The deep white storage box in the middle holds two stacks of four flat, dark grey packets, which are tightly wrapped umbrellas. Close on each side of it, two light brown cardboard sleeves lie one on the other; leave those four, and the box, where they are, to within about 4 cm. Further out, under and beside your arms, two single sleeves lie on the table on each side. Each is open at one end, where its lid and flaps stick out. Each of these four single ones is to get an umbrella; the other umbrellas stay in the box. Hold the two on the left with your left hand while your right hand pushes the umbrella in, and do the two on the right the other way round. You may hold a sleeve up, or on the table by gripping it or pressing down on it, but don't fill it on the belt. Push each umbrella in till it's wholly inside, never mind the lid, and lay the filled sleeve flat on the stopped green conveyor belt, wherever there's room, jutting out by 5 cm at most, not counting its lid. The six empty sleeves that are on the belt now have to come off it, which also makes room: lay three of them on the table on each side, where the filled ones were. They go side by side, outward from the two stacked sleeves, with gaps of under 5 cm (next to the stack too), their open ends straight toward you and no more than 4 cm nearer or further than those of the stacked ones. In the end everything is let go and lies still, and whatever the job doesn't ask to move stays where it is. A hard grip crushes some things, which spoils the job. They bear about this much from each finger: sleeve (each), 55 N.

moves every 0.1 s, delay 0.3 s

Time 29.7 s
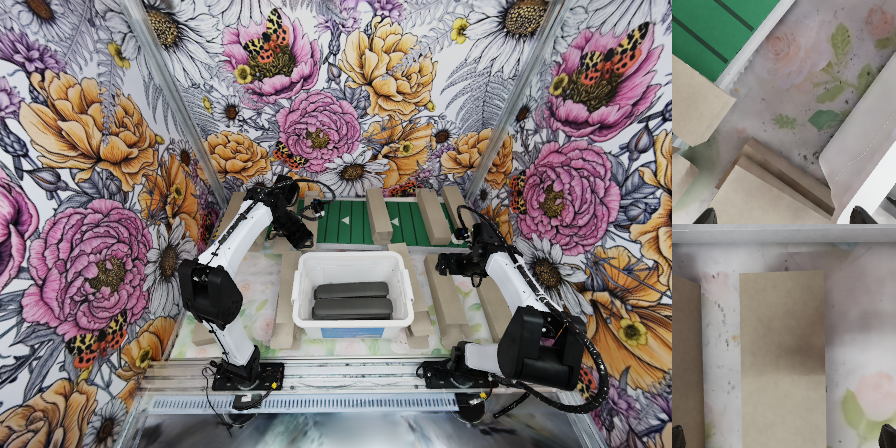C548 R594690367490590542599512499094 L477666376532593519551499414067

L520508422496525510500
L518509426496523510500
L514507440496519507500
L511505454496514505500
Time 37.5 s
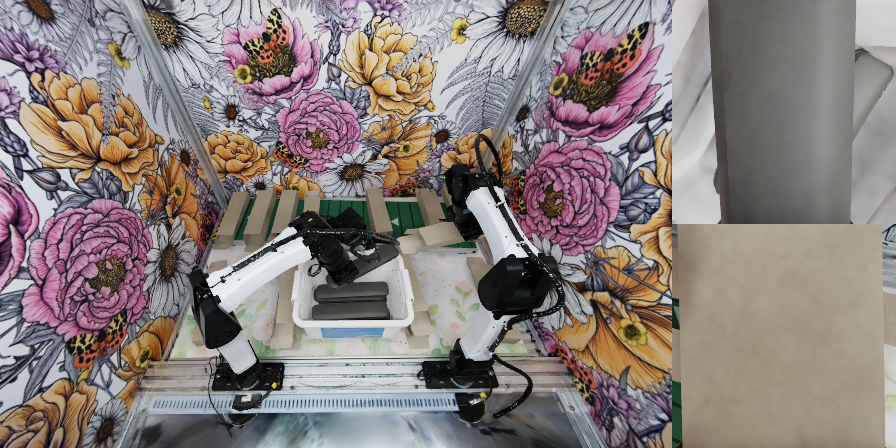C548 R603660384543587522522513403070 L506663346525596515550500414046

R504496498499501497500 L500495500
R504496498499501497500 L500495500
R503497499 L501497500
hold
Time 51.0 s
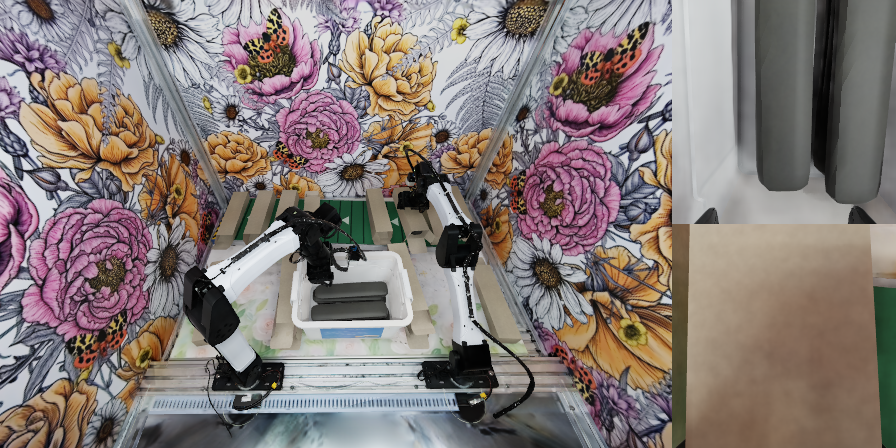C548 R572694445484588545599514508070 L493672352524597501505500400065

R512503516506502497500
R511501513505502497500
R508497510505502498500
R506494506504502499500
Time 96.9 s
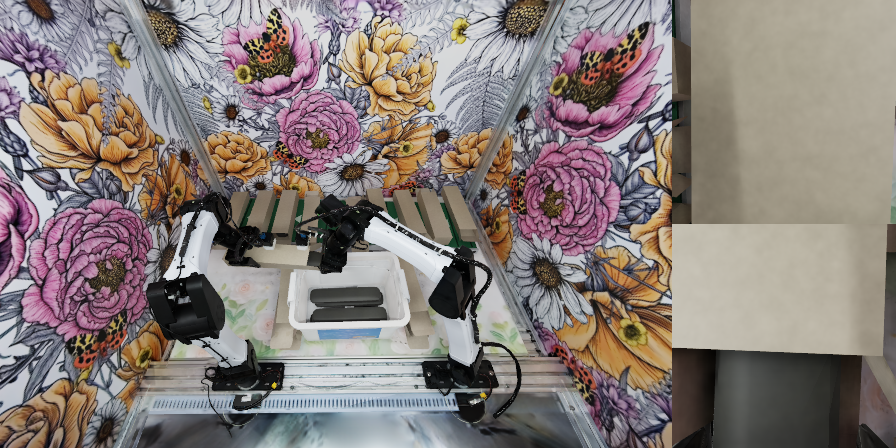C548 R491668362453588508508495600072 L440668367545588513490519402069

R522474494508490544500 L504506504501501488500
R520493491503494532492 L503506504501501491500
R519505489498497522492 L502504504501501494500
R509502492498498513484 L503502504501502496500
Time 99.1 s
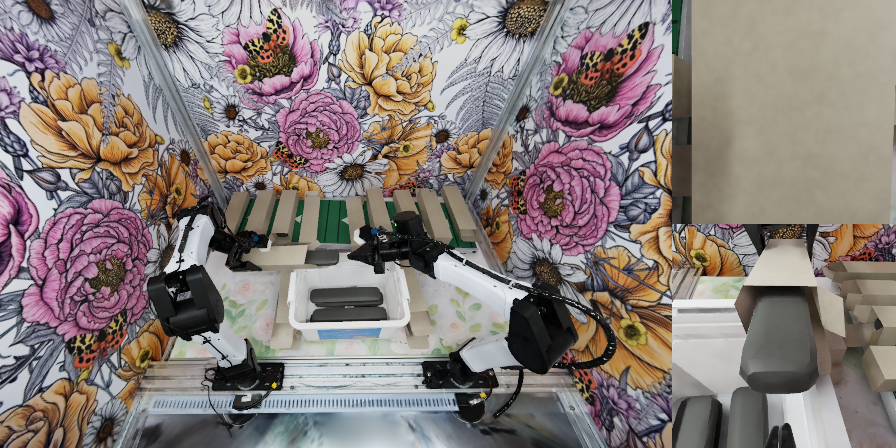C548 R508660360407535510509494599000 L440672367558581511493518402069

R479497510502504499500
R474500511502504498500 L501499500
R471501512501504497500 L503499500
R465503512501504496500 L504499500501501500500
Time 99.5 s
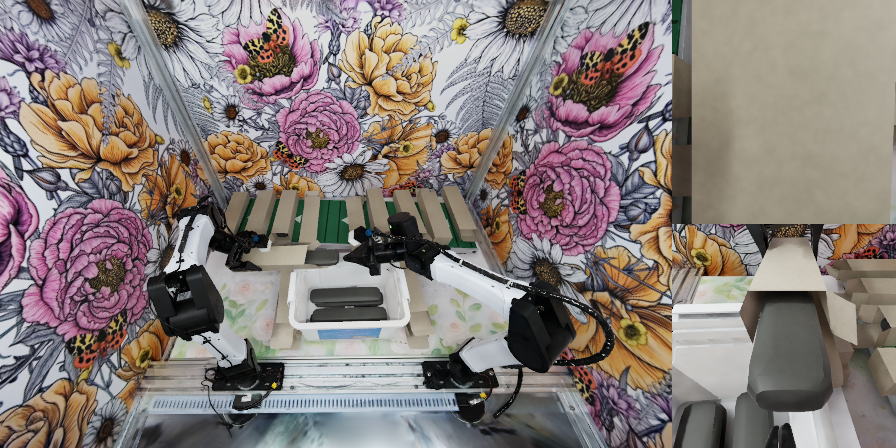C548 R504660358407536510509495600000 L440672367558581511493518402069

R462504511501504495500 L506499499500502500500
R460505510501503495500 L507499498
R459505511501503495500 L508499497499502500500
R462505511500504495500 L509499497499503499500
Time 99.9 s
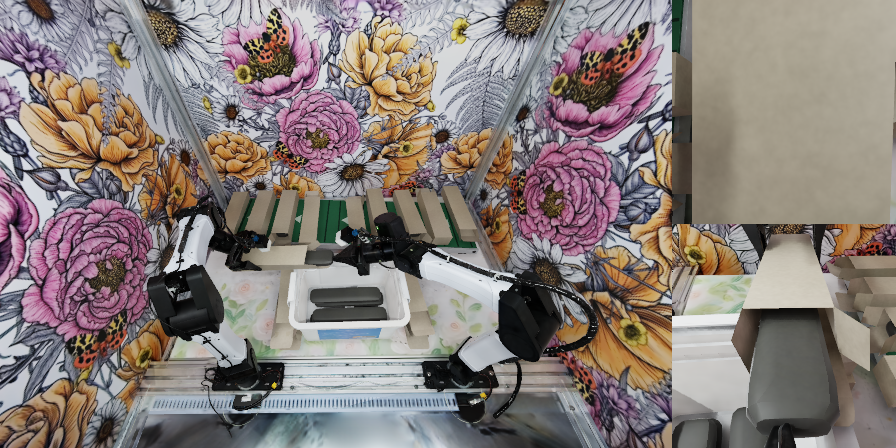C548 R495662359409540510509496599000 L440672368558581512493520402069

R464506511500504495500 L510499496499503500500
R469506510500504495500 L509499496499503500500
R471507509500503495500 L509499496499503500500
R478506507500502496500 L507499496
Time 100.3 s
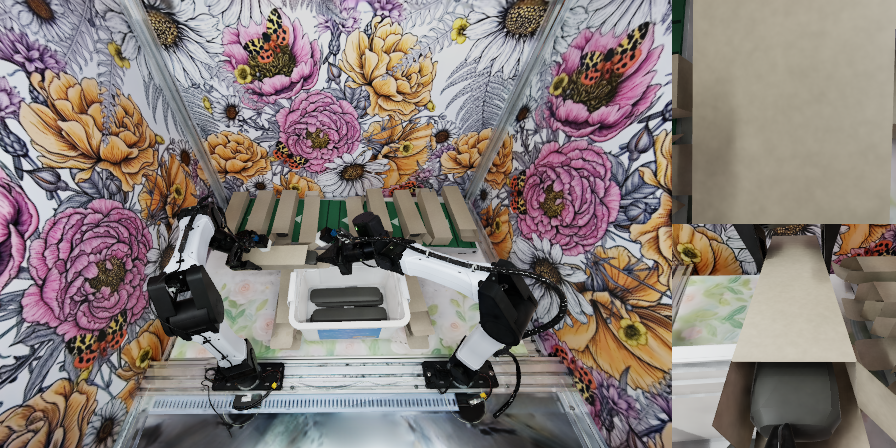C548 R483662360410543510509495599000 L441672368558581512493520402069

R482506505500501497500 L507499495
R487507504 L507499495
R487507504 L507499495
R488507504 L507499495
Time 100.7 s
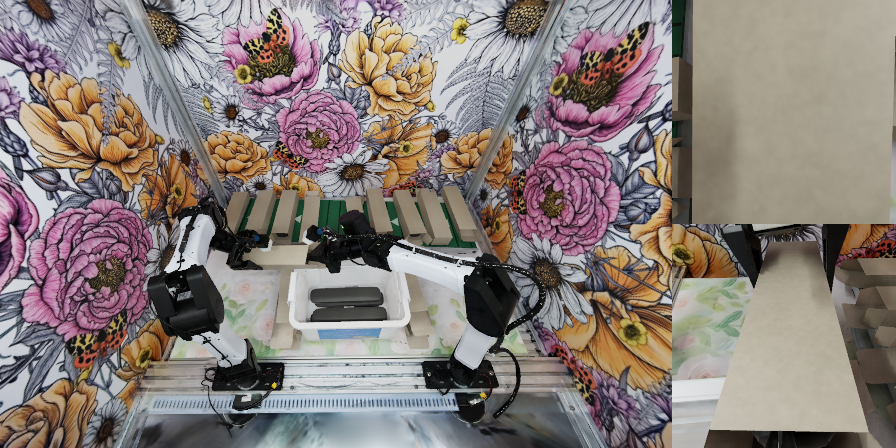C548 R478663361411545510509495599000 L441672368558581512492520402069

R488507504 L507499495
R488507504 L507499495
R488507504 L507499495
R488507504 L507499495
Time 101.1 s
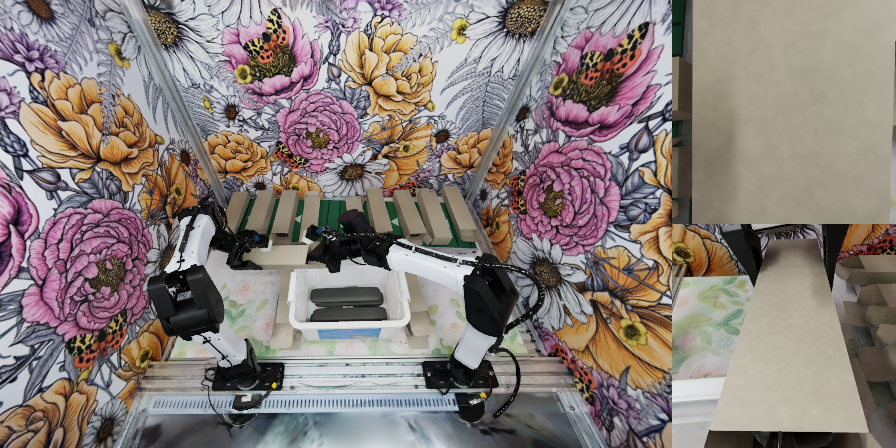C548 R478663361412546510509496599000 L441672368558581512492520402069

R488507504 L507499495
R493506504502500500500 L505499495498501500500
R498505504503500501500 L504499495
R503506504504500502500 L503499496
R509506504505500502500 L501499496498500500500
R511507503504501501500 L501499496
R510506502503500501500 L501499496
R503502503504500501500 L500499497
R497500504504500501500 L500499498
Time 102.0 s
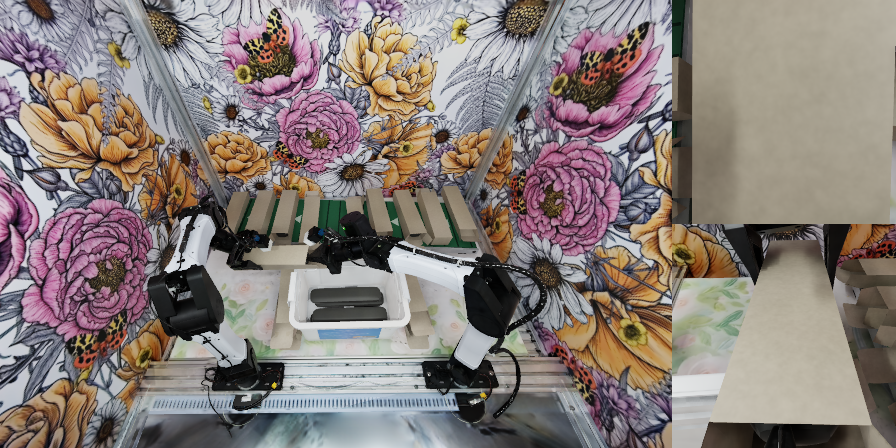C548 R479666361411545510509496599000 L441672368558581511492520402069

R492498505504501501500 L501499498
R488497506504501501500 L502499498500500500500
R485499507503502500500 L503499498500501500500
R482502509503503498500 L504499498
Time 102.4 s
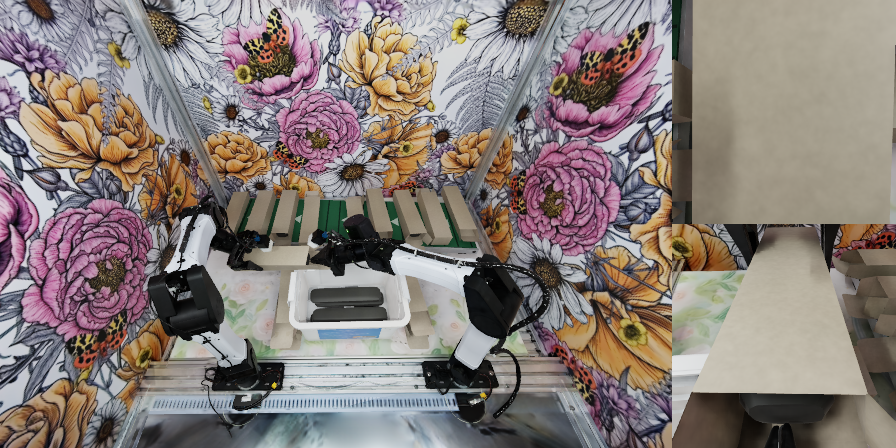C548 R480667361411544511510495599000 L442672367558581511491519402069

R479502508502502498500 L504499498500501500500
R478503507502502497500 L505499498
R482503505501501498500 L504499498
R485502505 L503500498
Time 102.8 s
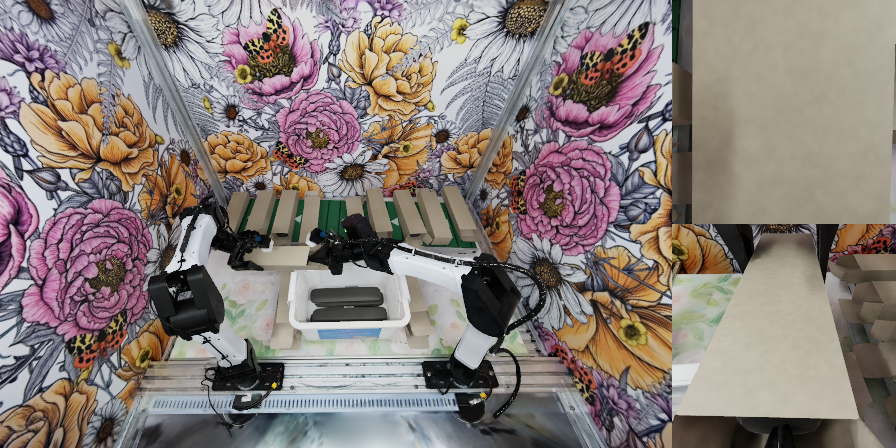C548 R478666363411543512510493599000 L442672367558581510490519402069

R485502504 L503499498
R485502504 L503499498
R486502503 L503499497
R486502503 L504499497
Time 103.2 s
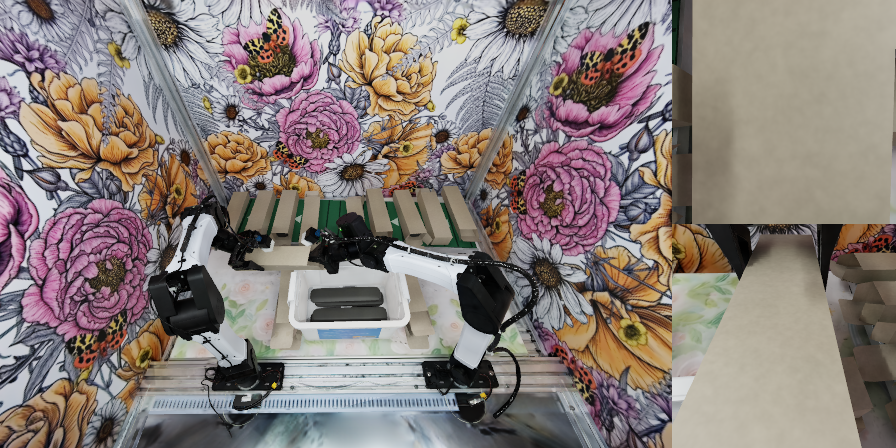C548 R476666363412545512511494599000 L442672367558581510491519402069

R486502503 L504499497
R486502503 L504499497
R486502503 L503499497
R486502503 L503499497
R500502500501499499504 L503499498
R514503497500498498500 L503500498
R534498494499499497500 L503500497
R551494490498499496500 L502500497
R565489499497506494500 L494493496497499500500
R571490507497512492500 L489485495496498500500
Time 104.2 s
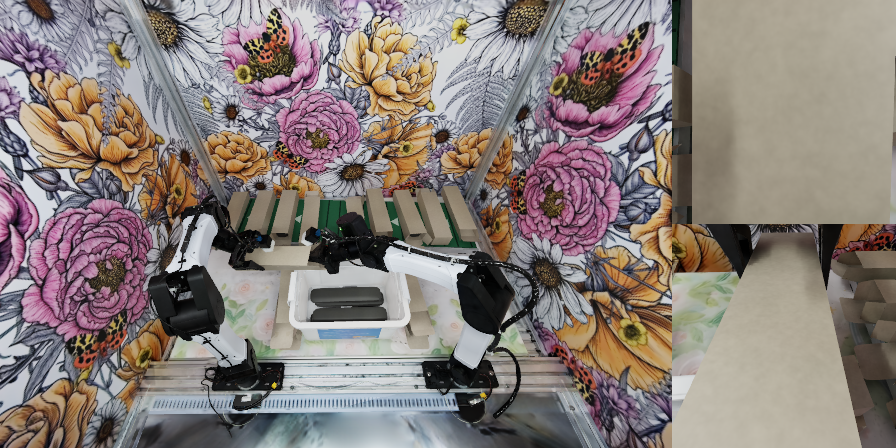C548 R479667362412546510510496599000 L444671367558581509489520403069

R575503517494520488540 L490476506497494500500
R579515524492526484540 L490471518499490499500
R580519531490530483540 L502473538502480499500
R580517535490531484540 L512475553504471498500
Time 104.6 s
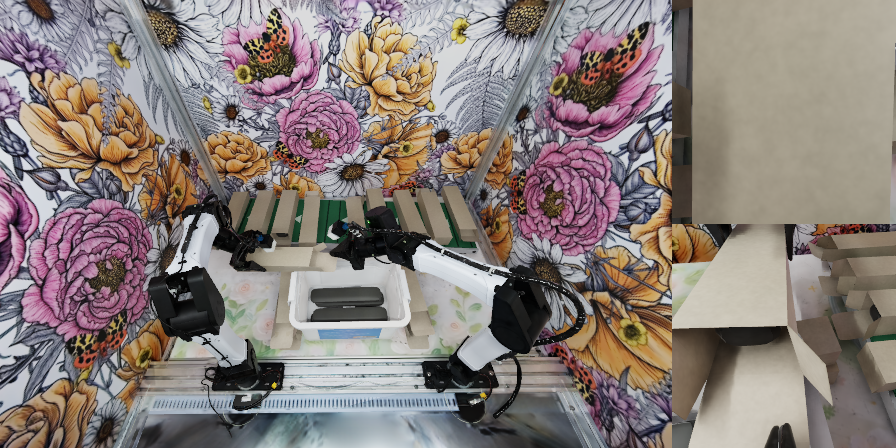C548 R501660365415549520522497598015 L444667365559580508489518402069

R580519535488531485540 L524485563503461499500
R579520534486531486524 L530490572504453499500
R578516534486531488508 L530498573502448501500
R577515534485531489500 L527507574501445501500
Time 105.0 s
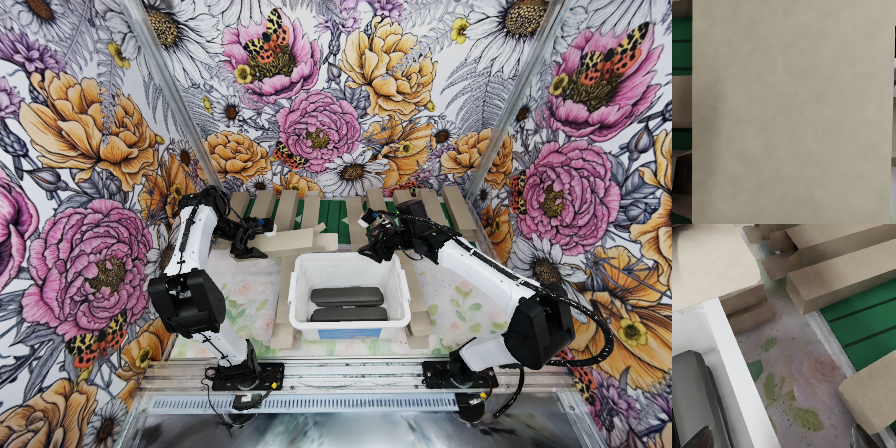C548 R527664376432562540551501586082 L449660375558579519508518402069

R577520533484530490500 L524507576502443502500
R577523532482530491500 L523505578504443501500
R577524530482530493500 L522509577504442502500
R576522529482530494500 L522507577506442502500
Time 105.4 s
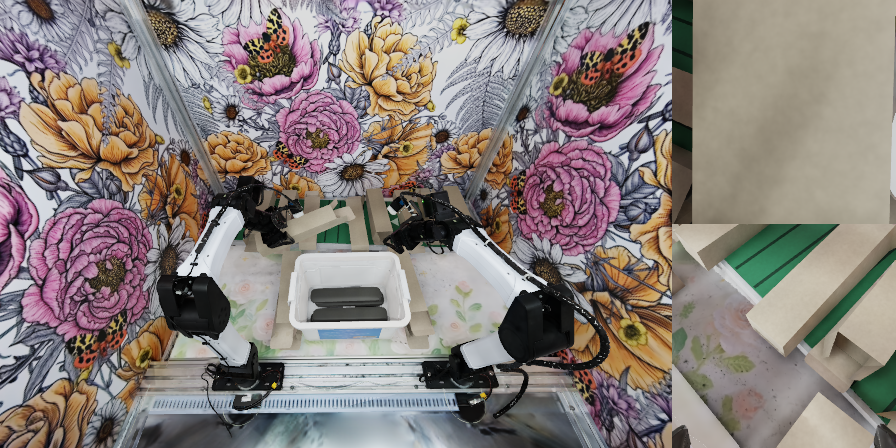C548 R551667388453572551576505564089 L465662387546582535545513411069

R575523527481529496500 L521507574508443502500
R574523527480529497500 L520509569509444502500
R571524526481528498500 L519514566510446502500
R568524524481527499500 L518517561510448503500
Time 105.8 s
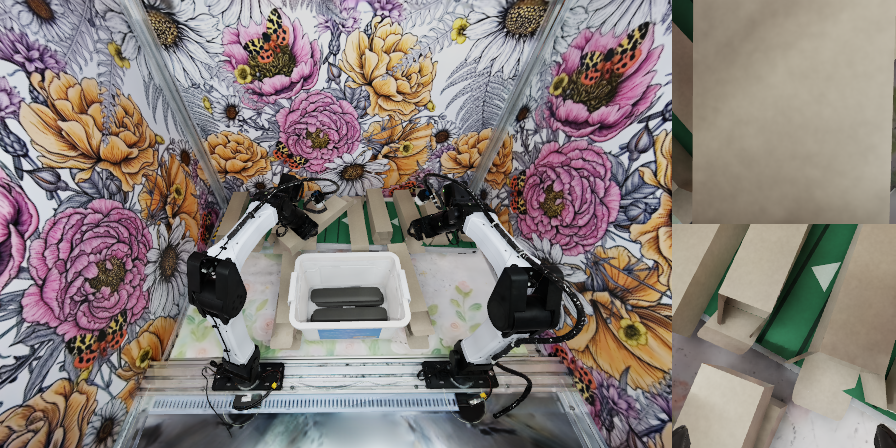C548 R576673399472582550593510536089 L479671401524588541578509438069

R554520523486520500500 L515519558512454503500
R541516525490515500500 L512519555513459503500
R520511513493508500500 L504516551514468502500
R507508504494503500500 L500512549515476501500
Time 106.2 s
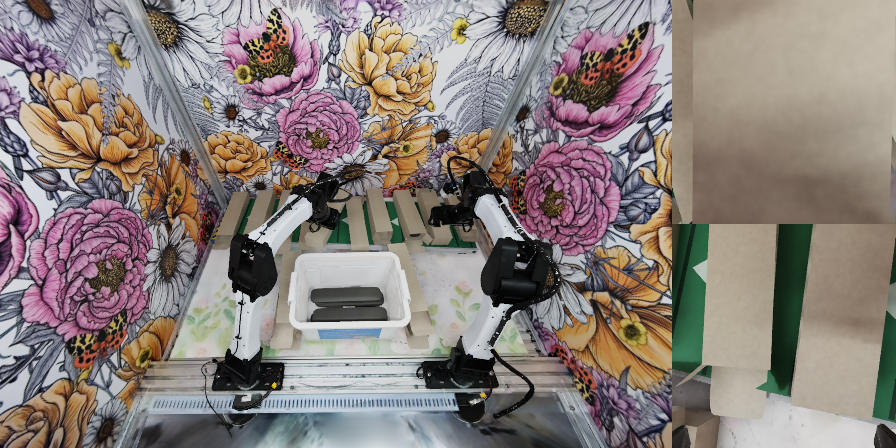C548 R598678411485588544599514507089 L492680415504589546596510473069

R499507496495500499500 L492509539513484502500
R500506497496500499500 L489507533511489503500
R500506499496500499500 L487500528511492503500
R500506499496500499500 L488495527512493503500
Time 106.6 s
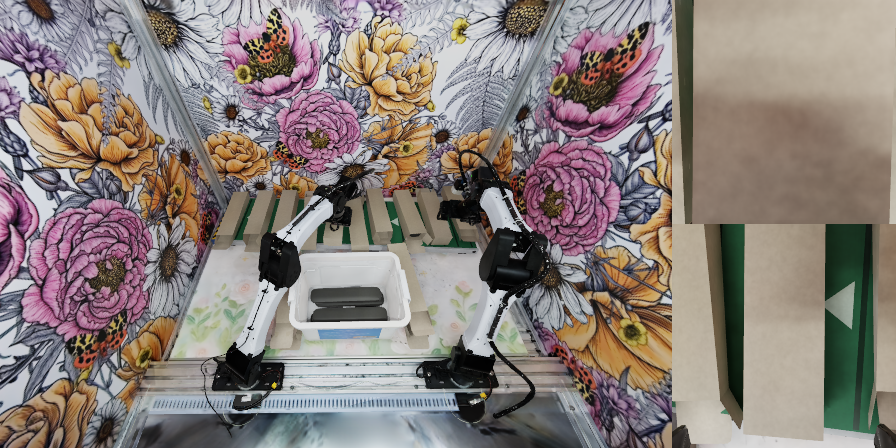C548 R604680414486589543599515500089 L497688422496588548599509491069

R500505499496500499500 L489493526512493503500
R500505500497500499500 L489493526512493503500
R500505499 L488493526512493503500
R500504499 L488493526512493503500
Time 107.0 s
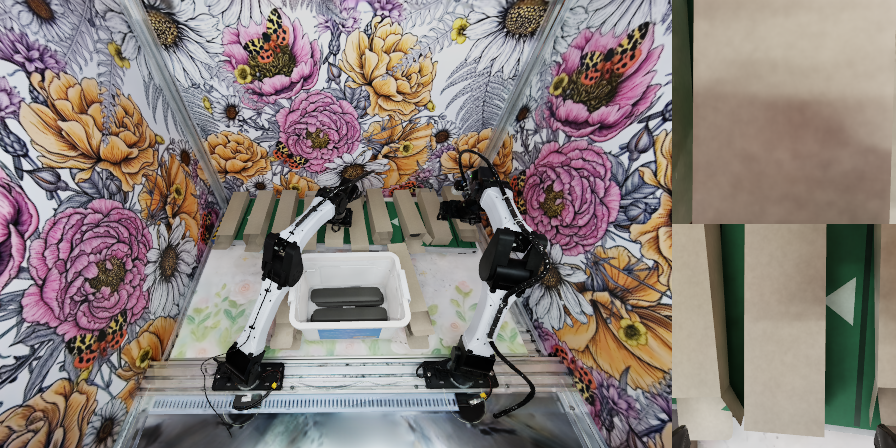C548 R604680414486590541599515499089 L498691423495588547599509493069

L489494525511493503500
L489495521510494503500
L491496516507495503500
L495494510506497502500
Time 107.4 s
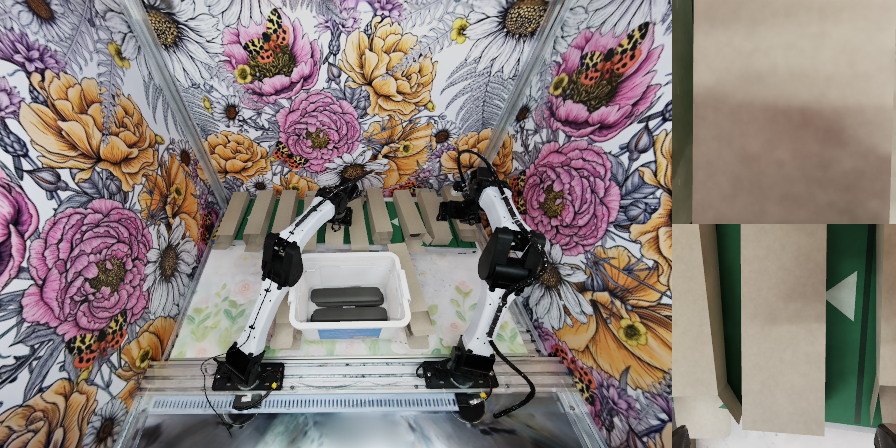C548 R604681414487591539599515499089 L497690426494586550599509495069

L498495504503499501500
L500497501
hold
L501500498
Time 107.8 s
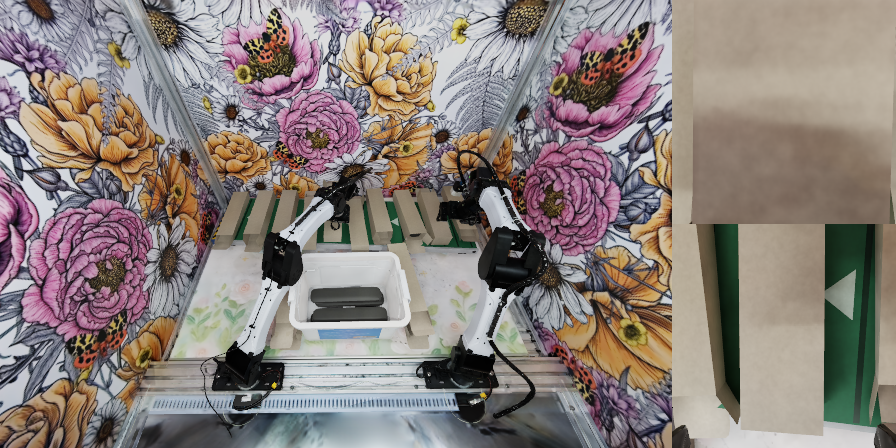C548 R604681414487591539599515499089 L495689430490583556599512500069

L501500498
L501500498
L501500498
L501500498
L501500498
L501500498
L501500498
L501500498
L501500498
L501500498
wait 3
L501504502501500499500
L501509506
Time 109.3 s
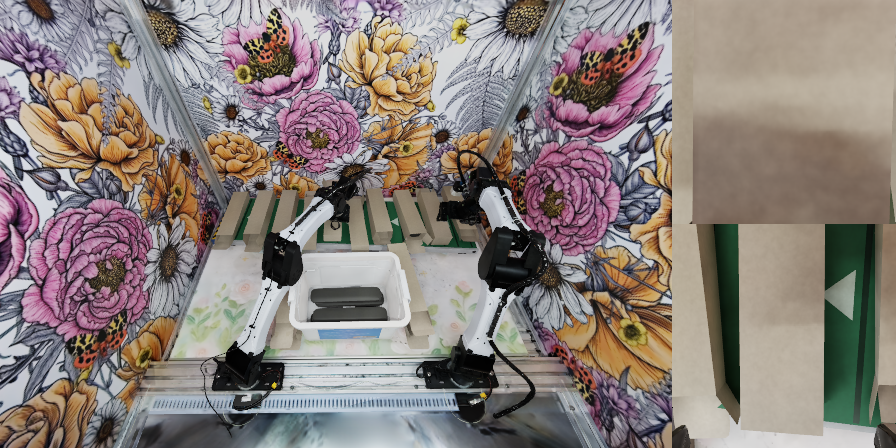C548 R604681414487591539599515499089 L495689430490583556599512500069

L501516508
L502519511503500498500
L500526511502500499500
L499527510
L499518510
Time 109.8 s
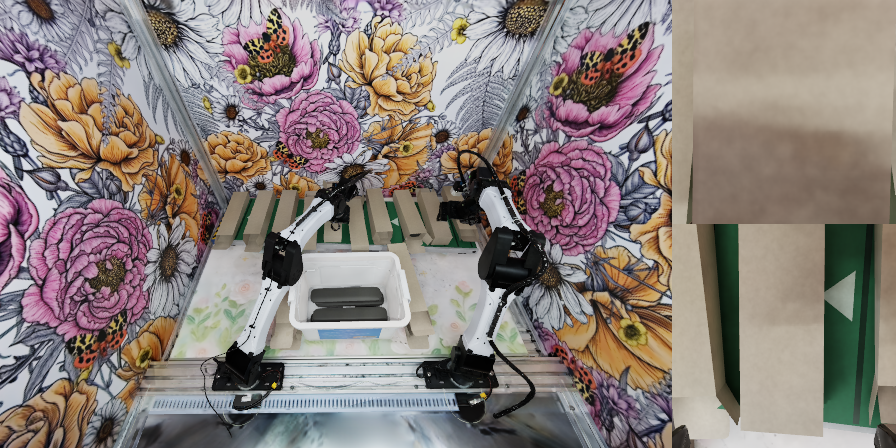C548 R604681414487591539599515499089 L495692430490583555599512500069

L499515510502500499500
L498513507
L497509506
L497508506501500500514
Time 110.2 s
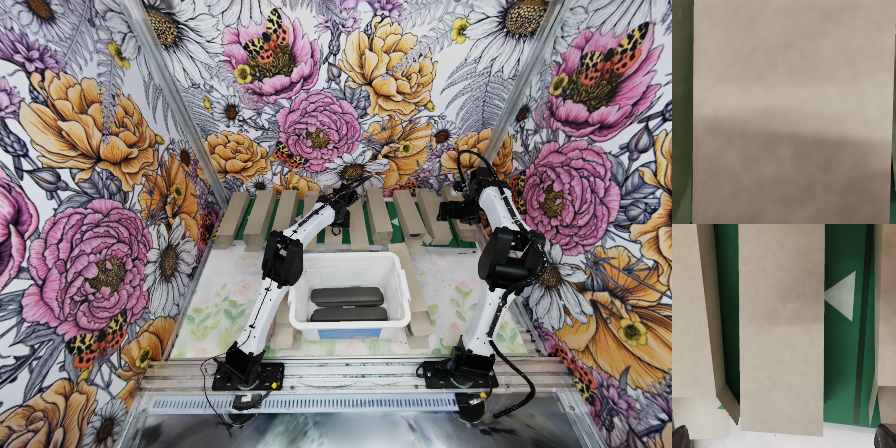C548 R604681414487591539599515499089 L495699431490583555599512500069

L497506505500500501513
L496506504500499501509
L496506503
L495497497
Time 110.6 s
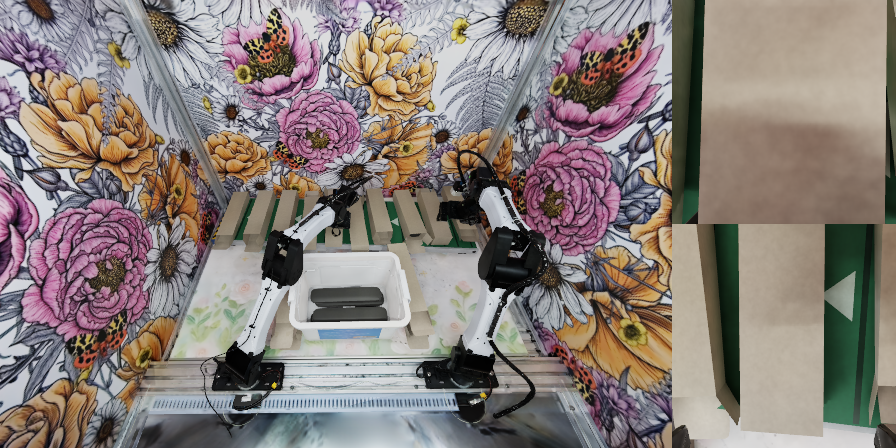C548 R604681414487591539599515499089 L496700432491582556599511500081

L495488492498499502500
L496476487
L497464484
L494460483499500498500
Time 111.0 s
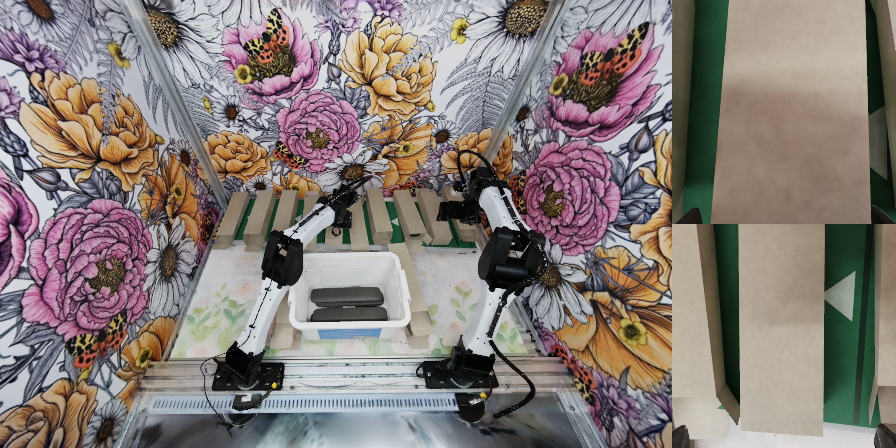C548 R604681414487591539599515499089 L495699432491583556599511500081

L492460480498500494500
L479464476495501489509
L467472472492502485509
L447483466488502483505
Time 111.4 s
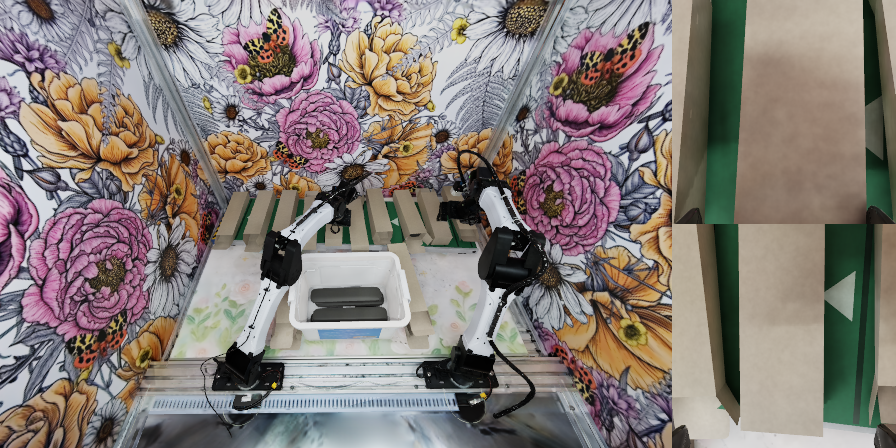C548 R604681414487591539599515499089 L494691428492583555599511499081

L437488464487502482500
L446491467490501486500
L461492471492502490500
L484497482495503493500
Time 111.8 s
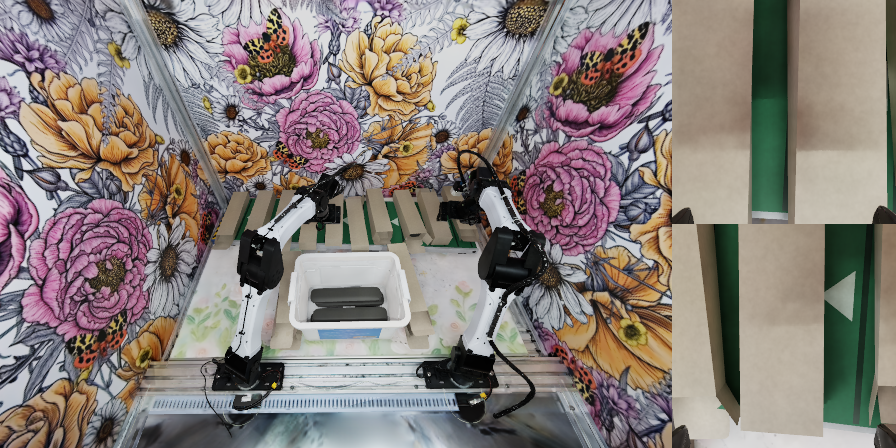C548 R604681414487591539599515499089 L478683418503589546600496501090

L499503488496505496500
L503507491496504498500
L503507492497503499500
L501506493497502499500
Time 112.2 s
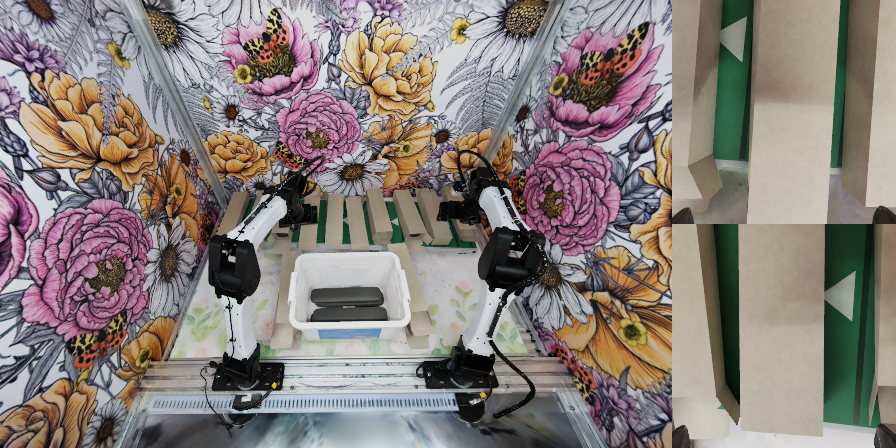C548 R604681414487591539599515499089 L468679413509590543599488503090

L501505493497502500500
L501502495
L500500496
L499500497
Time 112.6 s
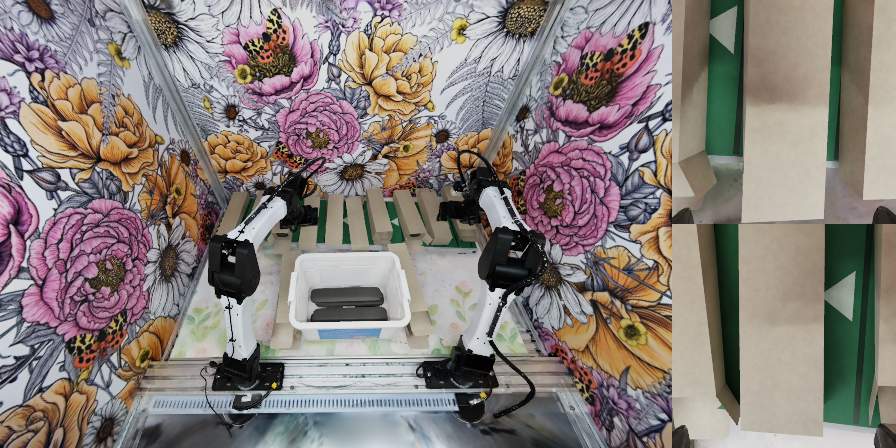C548 R604681414487591539599515499089 L468680412510591541599488502090

L499500497
L500500498
hold
hold
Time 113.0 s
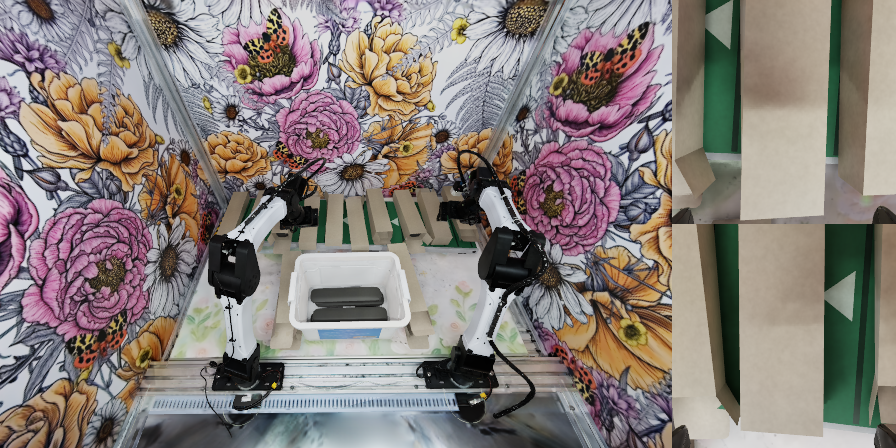C548 R604681414487591539599515499089 L468681411511591540599488500090

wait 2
R498505511 L499503505500500506500
R497509521501500499500 L499507510499500513500
R495518533 L502511522500501517500
R494525537 L507517532500501520500
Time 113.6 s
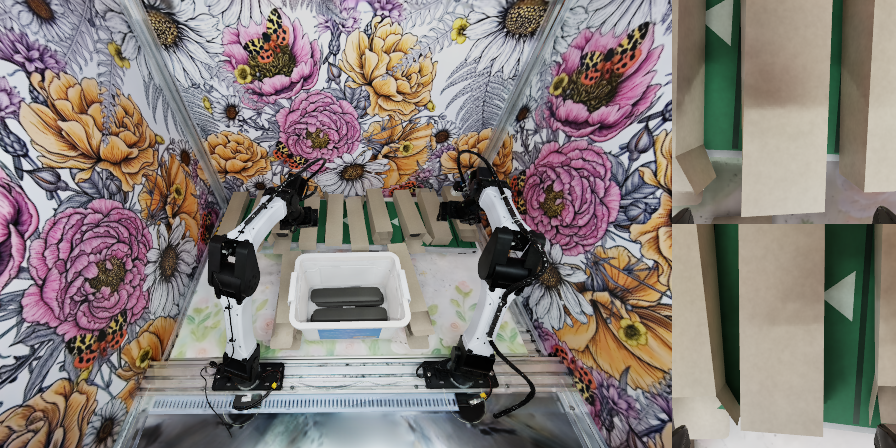C548 R604681414487591540599514499089 L468681410511591539599488501090

R497528540 L506528535500501517500
R499528539501502499500 L504532534500500514500
R501529531 L498538528500499508500
R501529525 L496541525500499504500
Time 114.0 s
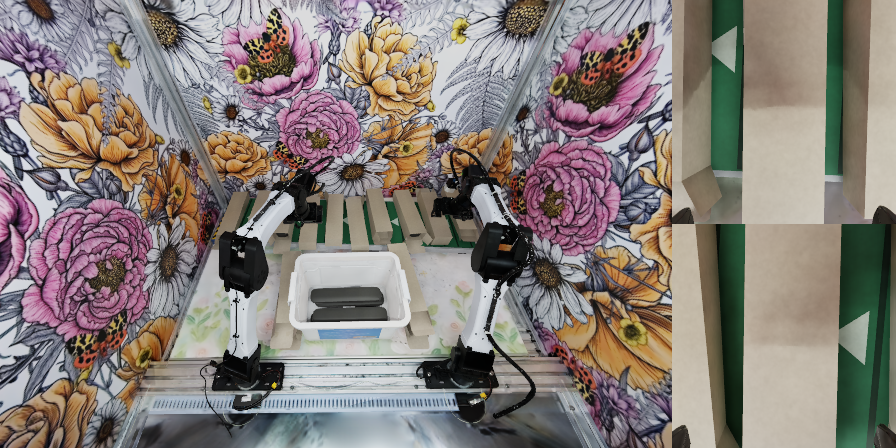C548 R601687427486590541599515501089 L471681419499591542600501498090

R500529516 L496543522
R500529510499501498500 L497546521
R501522503498501499500 L495545519
R502518499497501499500 L494542517498499502500
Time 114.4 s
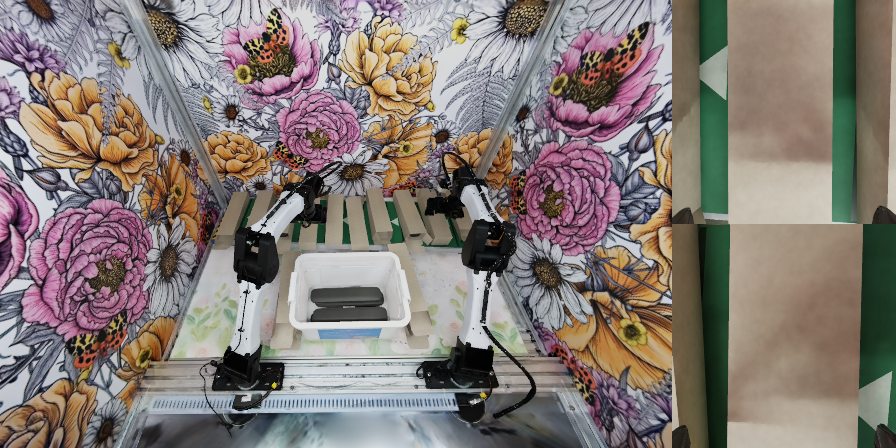C548 R601696435486590541599515501089 L472689424496591541600506497090

R503515496496501499500 L495531514
R503512496497501499500 L496523511
R503509496497501499500 L498514510
R503509496497501499500 L498509510
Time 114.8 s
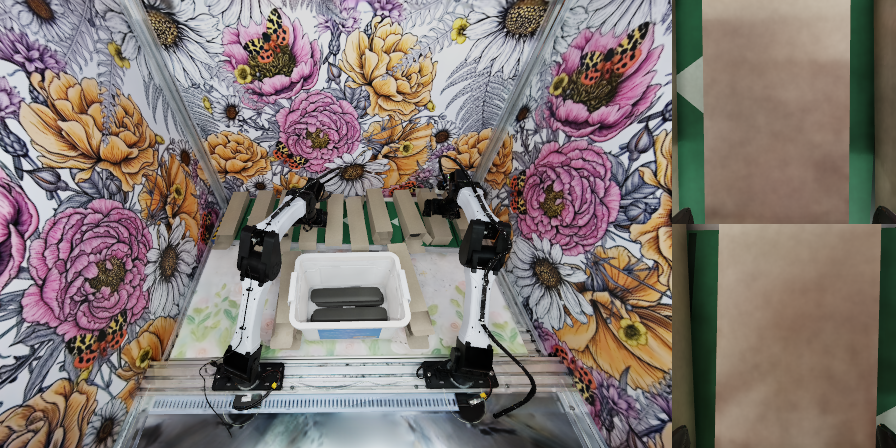C548 R600700437486590542599515501089 L472698427495591540600507497090

R503509496497501499495 L498509509501499500495
R503509496497501499495 L498509509501499500495
R503509496497501499490 L498509509501499500490
R503509496497501499492 L498510509501499501492
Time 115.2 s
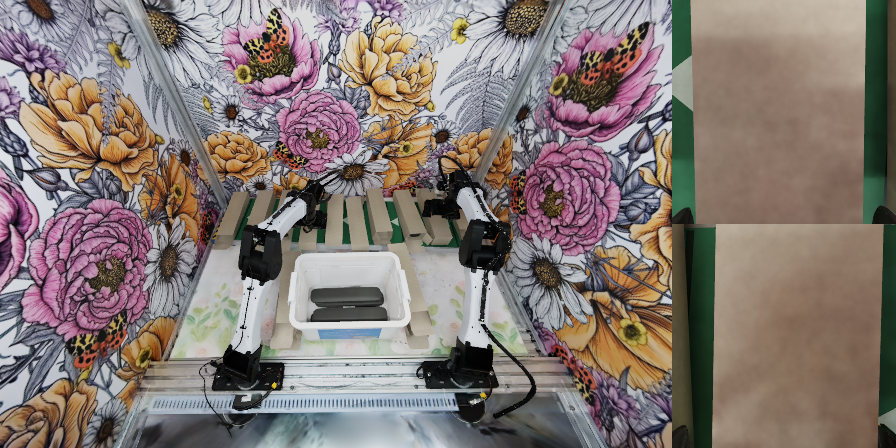C548 R600700437486590542599515501088 L471700427494592539600507497088

R502507496498501499495 L498509509501499501495
R502505496 L498510508
R501503497 L498508506
L499504503
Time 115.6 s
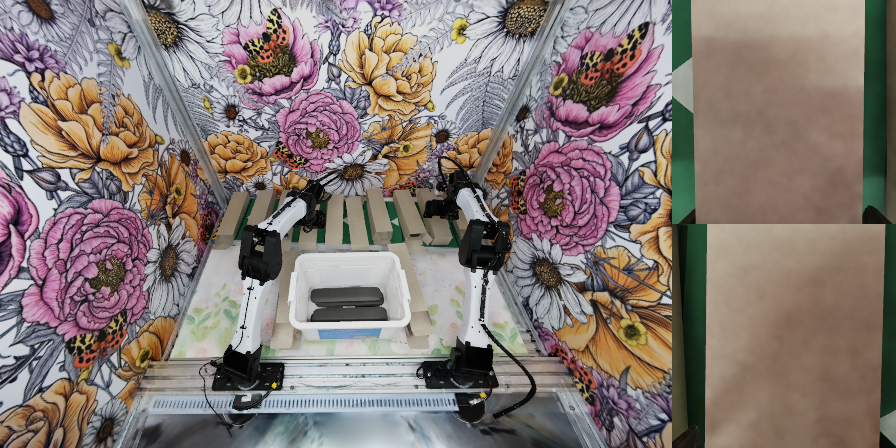C548 R600701437486590541599515500078 L471700428494592540600507497078

R501498500500500500495 L499500502501499500495
R500498500501500500495 L499497502501499500495
R500498500501500500490 L500497501501500500490
R500498500500500500490 L500498500501500500490
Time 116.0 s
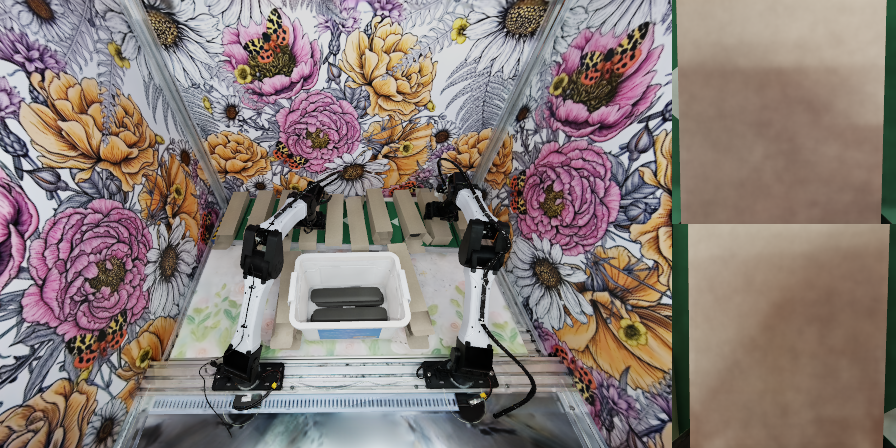C548 R601703436487591539599514500076 L471703429494592539600508498076

R500495501501500500490 L500499500500500500490
R500494502501500500490 L500499499500500500490
R500494502501500500495 L500500498499500500495
R500495502501500500495 L500500498499500500495
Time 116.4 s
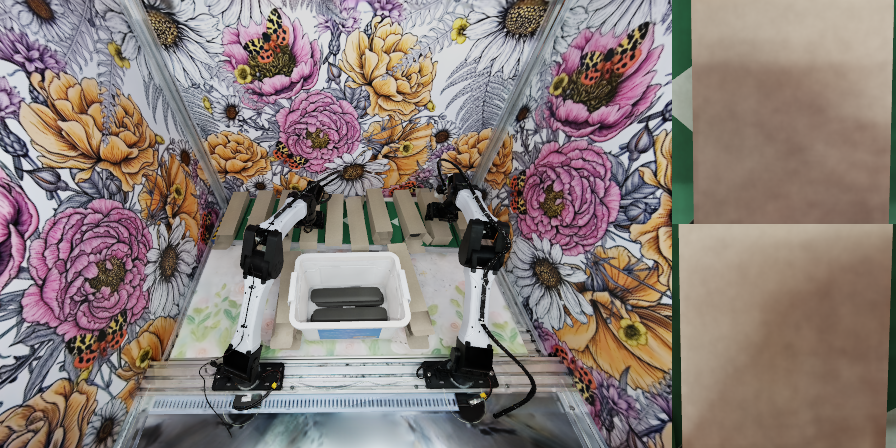C548 R601704436487591538599514499067 L471703430494591540600508498069

R500486495499500501495 L497489492497500501495
R500478488496500501505 L495479486495500502505
R503466489496501501500 L493467484494499502500
R505458492498503501500 L492460483494498502500
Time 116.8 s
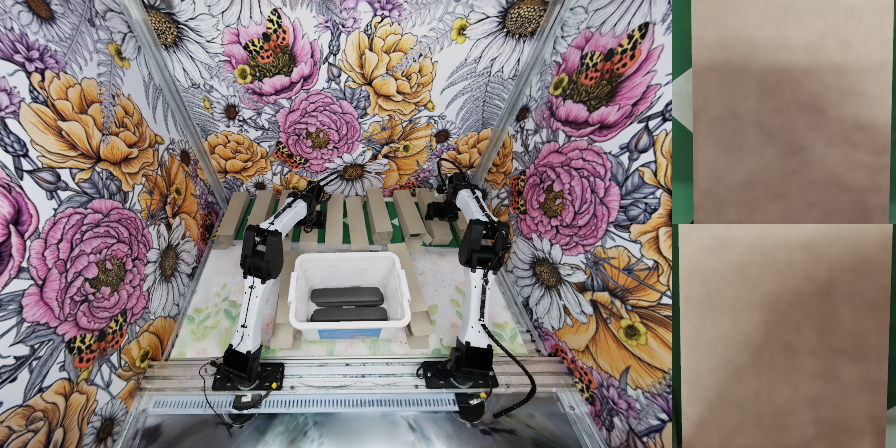C548 R601703436487591538599514499067 L471702429494591540600508498069

R507457492501511499500 L485452482497490502500
R510467487501520498500 L477451480499482502500
R510478471500533500500 L464464468498469502500
R509471463504542500500 L454472460498459501500
